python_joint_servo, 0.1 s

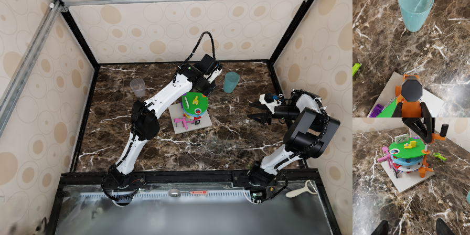R joints -31 96 64 -82 -65 -117, 274 -294 179, 33 87 -38, 94 -35 0, 58. L joints -44 133 135 -60 2 1, 396 -106 186, 35 -40 -85, -74 -67 2, 19. Camera -150 43 923, 47 1 -88, -2 -100 -2
right.servo_j([-0.543, 1.673, 1.109, -1.429, -1.142, -2.039])
right.gripper.move(0.058)
left.servo_j([-0.772, 2.322, 2.351, -1.044, 0.039, 0.023])
left.gripper.move(0.019)

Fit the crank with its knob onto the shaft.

left.servo_j([-0.764, 2.323, 2.341, -1.077, 0.020, 0.024])
left.gripper.move(0.000)
